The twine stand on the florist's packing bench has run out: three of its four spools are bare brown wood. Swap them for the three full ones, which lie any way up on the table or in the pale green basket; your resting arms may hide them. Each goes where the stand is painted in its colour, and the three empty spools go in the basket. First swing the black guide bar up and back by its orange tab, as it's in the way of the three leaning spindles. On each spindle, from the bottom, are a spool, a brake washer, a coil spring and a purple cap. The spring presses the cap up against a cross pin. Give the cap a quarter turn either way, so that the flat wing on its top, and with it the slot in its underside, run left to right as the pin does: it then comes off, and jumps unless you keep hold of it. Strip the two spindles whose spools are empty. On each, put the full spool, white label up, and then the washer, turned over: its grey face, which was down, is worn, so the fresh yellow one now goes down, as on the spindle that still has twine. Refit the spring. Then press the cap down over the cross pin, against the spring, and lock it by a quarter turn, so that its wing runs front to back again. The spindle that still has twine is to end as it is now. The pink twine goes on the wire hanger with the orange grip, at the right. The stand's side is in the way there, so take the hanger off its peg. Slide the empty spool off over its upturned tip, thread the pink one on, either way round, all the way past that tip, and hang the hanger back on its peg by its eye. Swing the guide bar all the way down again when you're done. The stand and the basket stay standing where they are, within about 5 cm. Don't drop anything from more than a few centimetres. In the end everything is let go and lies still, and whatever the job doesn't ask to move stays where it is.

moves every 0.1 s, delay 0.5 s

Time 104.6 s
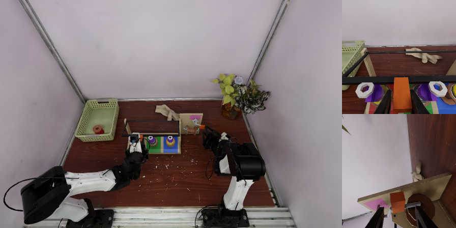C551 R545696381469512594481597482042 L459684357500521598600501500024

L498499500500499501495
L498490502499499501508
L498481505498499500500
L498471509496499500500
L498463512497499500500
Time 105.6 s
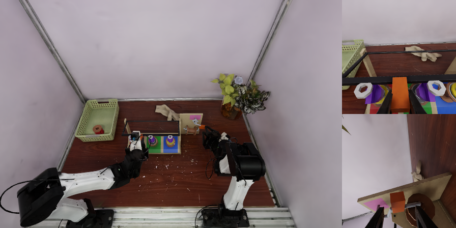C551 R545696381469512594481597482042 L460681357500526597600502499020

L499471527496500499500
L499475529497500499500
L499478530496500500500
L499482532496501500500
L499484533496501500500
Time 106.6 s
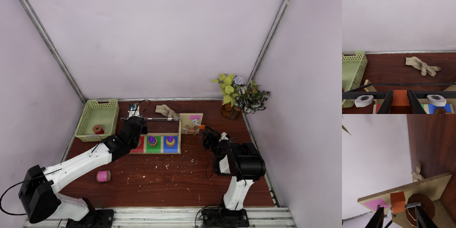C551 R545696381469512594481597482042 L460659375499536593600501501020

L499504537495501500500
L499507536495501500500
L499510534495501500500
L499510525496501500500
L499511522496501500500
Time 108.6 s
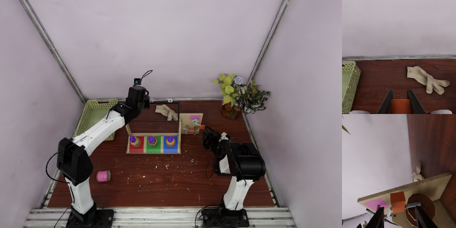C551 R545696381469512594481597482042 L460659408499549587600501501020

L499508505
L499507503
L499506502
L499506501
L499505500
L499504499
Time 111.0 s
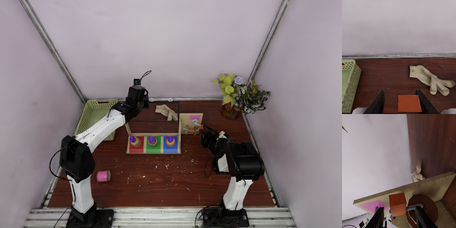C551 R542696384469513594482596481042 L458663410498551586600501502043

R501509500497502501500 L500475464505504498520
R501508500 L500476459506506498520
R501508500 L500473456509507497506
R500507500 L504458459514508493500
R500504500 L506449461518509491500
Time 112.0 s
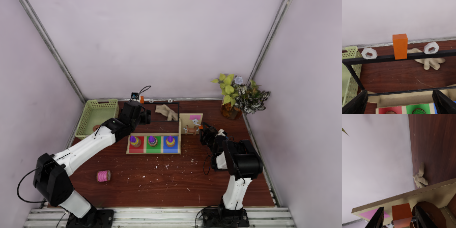C551 R542696387471513595481596481042 L458663384505553585600503493089

R500499500501500500480 L509454460518510489500
L509457460518510489500
L509460460518509489500
L509462460519509489500
L509463461519509488500
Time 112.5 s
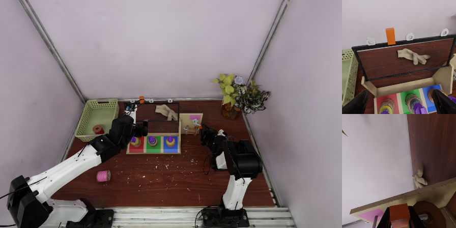C551 R542696387472513595481596481021 L459657367517543589598500481089

R501497498 L510464462519509488500
R503495496 L512465462519509487500
R504493494 L512466462519509486500
R501493489 L513469463518509485500
R499492485 L513470463518508484500
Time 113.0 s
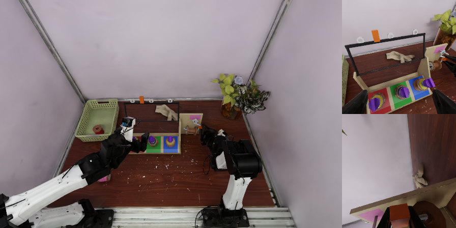C551 R542696387472513595481596481021 L463655349533532589594498466089

R498492485 L514469465518508484500
R499491484 L516471466518508483500
R500491484 L516471468517509482500
R500491485 L514470473515507482500
R502491484 L516473491513505482500
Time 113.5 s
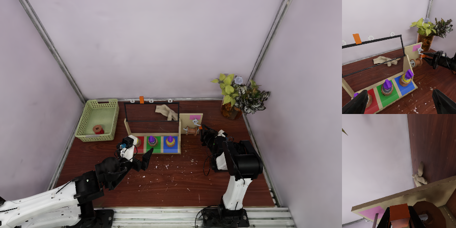C551 R542696386472513595481596481021 L470656333549518585587499451089

R503490482 L519476508510502483500
R508487476 L518477517508501483500
R512484472 L517476516507502484500
R505481471499495500490 L510467506507504483500
R495479472496489501490 L505460500507504483500
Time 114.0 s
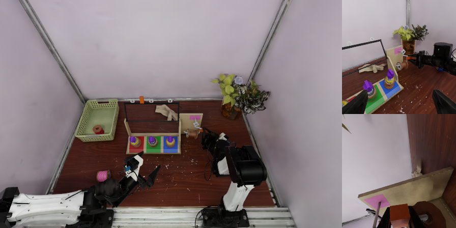C551 R542695380472513595481596481021 L479661319562505578578504438089

R475481477492482501490 L502460496506504485500
R463489479488477502490 L501464496505503487500
R468502486487480501490 L501467497505503489500
R465500487486479502490 L500468497505502489500
R462494486486477502490 L500470497504502490500
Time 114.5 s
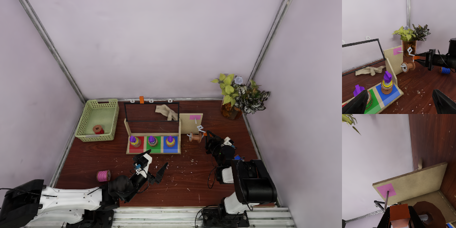C551 R546689371473512595480596482021 L485667325561501580580504440089

R456482484488474502490 L500475498503501491500
R454476482489473503490 L501483499502501494500
R454479479488472503490 L501493499
R454483477487472503490
R455482476487472503490 L501502500
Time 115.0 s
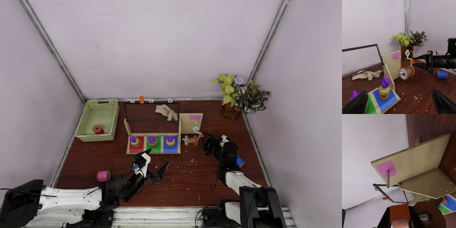C551 R537684365454520586482593469021 L486662325562495578578501438089

R455481476487472503490 L501503500
R457482476487472503490 L501503500
R461483477488474503490 L501503500
R470486479490479503490 L501503500
R475487480492482503490 L501502500
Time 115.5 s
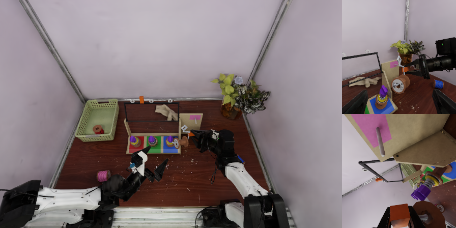C551 R520675361430527565491588453021 L486656324562489577578497437089

R479488481493484503490 L501502500
R480486483495485503490 L501502500
R483486485496486502490 L500502500
R486486486497488502490 L500503500
R490488488498491502490 L500502500
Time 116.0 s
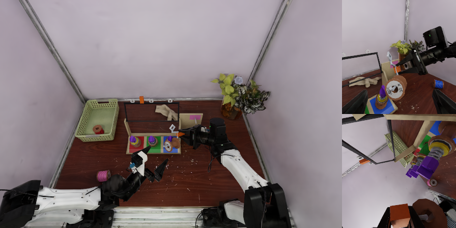C551 R506669357414532540503580441021 L486656324562489577578497437089

R491489488498491502490 L500502500
R491489489498491502490
R489487489498491503490
R489487488498490503490
R491488489499492503490
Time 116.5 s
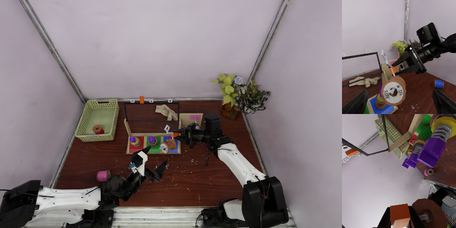C551 R500667354409533527509576436021 L486657324562489577578497437089

R494489491499493502490
R496490491500494502490
R497490492500495502490
R497490492500495502490
R497491492500495502490
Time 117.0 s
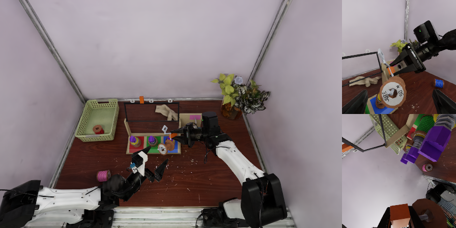C551 R497666353408533521512575435020 L486657324562489577578497437089

R497491493501496502490
R498494494501497501490
R499497496
R500497498
R500497499
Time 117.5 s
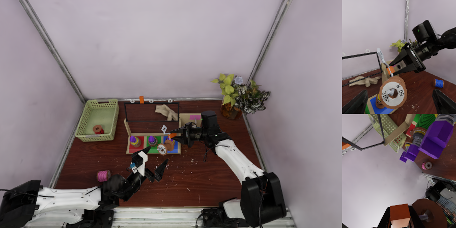C551 R497665352407533518513574434020 L486657324562489577578497437089

R501497500
R501497500
R501497500
R500498500
hold
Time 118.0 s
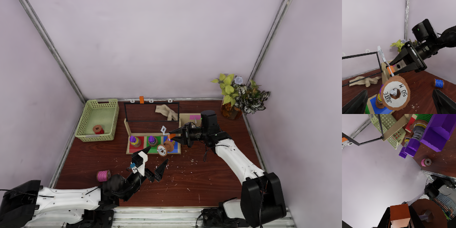C551 R496664350406532515515574434020 L486657324562489577578497437089

hold
hold
hold
L501504504502501502500
L502508508504503505500
L504511512505504506500
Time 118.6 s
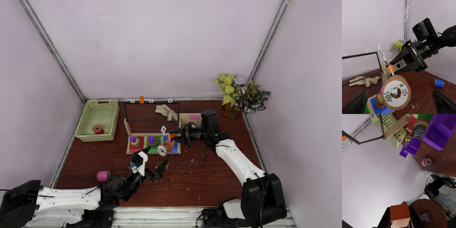C551 R496663350406532515515575435020 L486657324562489577578497437089

L505511511506505506500
L508509509505505504500
L509506507504504502500
L507501504503503500500
L506497504503502498500
L505493505503501497500
L505493506503501497500
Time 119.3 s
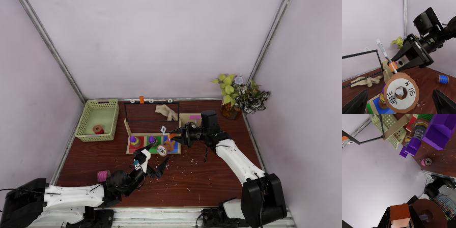C551 R496663350406532515515575435021 L487661329564492576577504436089

L505491506503501496500
L505490506503500496500
L506490506503500496500
L506491506503500496500
L503489505503500496500
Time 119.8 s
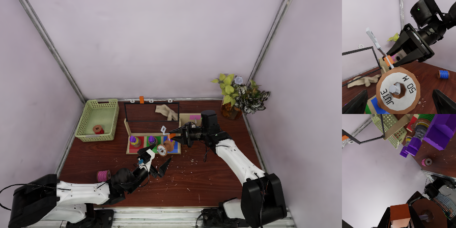C551 R496663350406531515515575435021 L489666331567494574574507434089

L501488504502500496500
L500487502502500496500
L501487502502500496500
L500488502502500496500
L500488502502500496500
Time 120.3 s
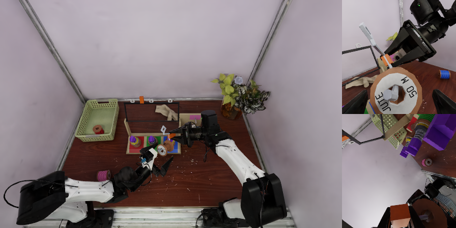C551 R496663350406532515515575435021 L491668333567494574574507433089

L500490501502500497460
L500493500502500498460
L500496500501500499460
L500498500501500500460
L500499500500500500460
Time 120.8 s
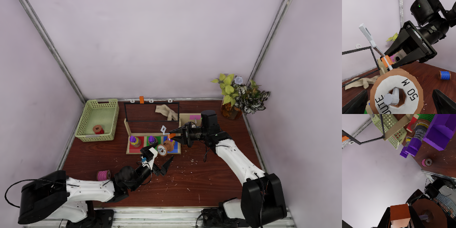C551 R496663350406532516514575435021 L492667333567493574574507433089

L500499500500500500460
hold
hold
hold
hold
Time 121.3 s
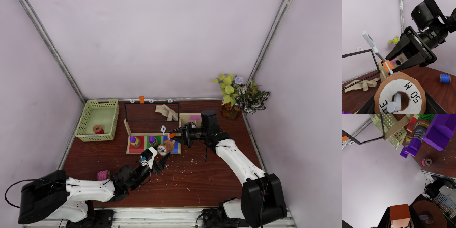C551 R496663350406532516514575435021 L492665333567491574574506433053

L499496500
L499492501
L497489496
L494491491
L492493487
L489492485
R501503501 L487492484
R501503501 L485493484
R501503501 L485494485
R501503501 L485494486
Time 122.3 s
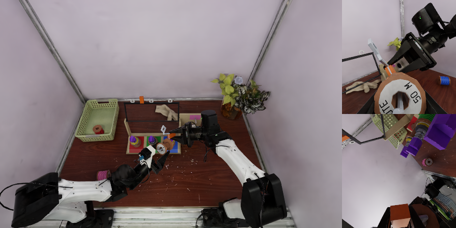C551 R496663350406531515514575435021 L491661333567490574574506433053

R501503501 L485495487
R501503501 L484495487
R501503501 L483494488
R501502500 L482493488
L481493488499497502490
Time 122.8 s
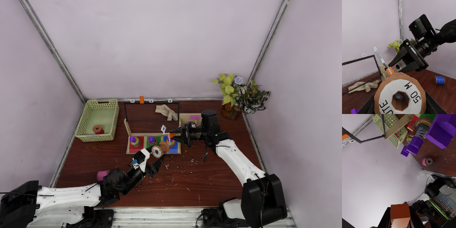C551 R496662350406531515514575436020 L486656327568489573573506432053

L482497486499497504490
L477500499496497508490
L472500512493496511490
L476503517493496511490
L481513521491499512490
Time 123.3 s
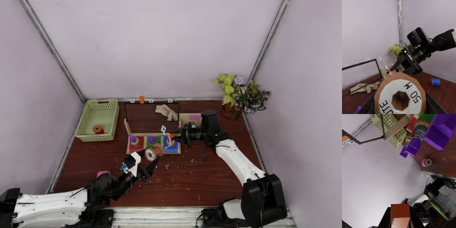C551 R496663350407532516515575435020 L481649320568486572573504432053

L486526524488502514490
L484532530486502515490
L483528527486505512490
L484525524486507510490
L486526523486507509490
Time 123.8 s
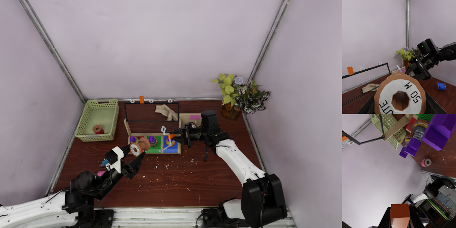C551 R496663350407532515515575435020 L468639322563486576577503436053

L488528522486508508490
L489529523486508508490
L487528524486507507490
L486524524488507507490
L485521524489507507490
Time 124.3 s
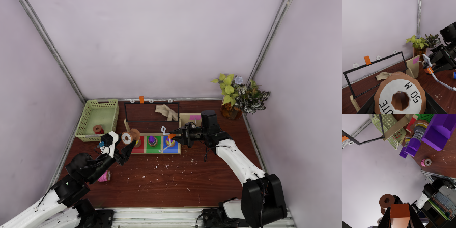C551 R496663350407532516515575435020 L456645337559503581581507441053

L484520524490506507490
L493515514493506505490
L492516513493506504490
L488516517492505505490
L480518527491503506490
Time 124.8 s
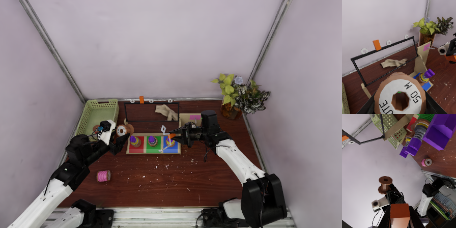C551 R496663350406532515515575435020 L446653350557521579580504441053

L487516519492502505490
L488518516492503505490
L486518518491503505490
L480520527490502506490
L486519518492502504490
